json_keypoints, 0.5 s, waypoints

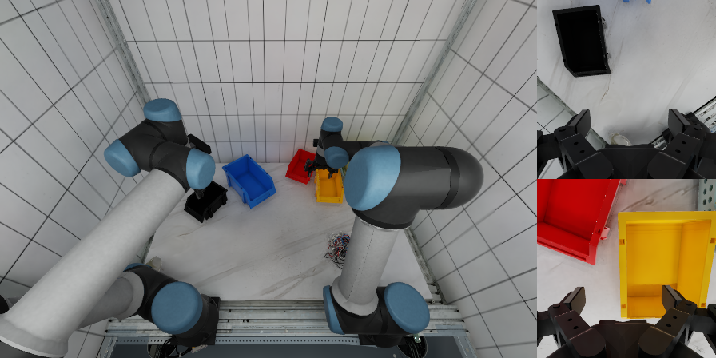R 560 -176 113, 0 0 -100, -8 -100 0, 85. L 325 314 320, -2 2 -100, -65 -76 0, 85. Camera -133 56 898, 65 0 -76, 0 -100 -1
{"right": {"points": [560.1, -176.0, 233.1, 564.4, -123.7, 113.1, 556.5, -228.3, 113.1]}, "left": {"points": [327.6, 311.8, 439.7, 291.1, 274.5, 319.6, 359.2, 354.3, 320.0]}}

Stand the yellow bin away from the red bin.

{"right": {"points": [560.8, -176.0, 191.5, 563.0, -143.1, 71.4, 558.0, -208.9, 71.5]}, "left": {"points": [327.5, 311.9, 439.6, 291.0, 274.5, 319.5, 359.1, 354.4, 319.8]}}
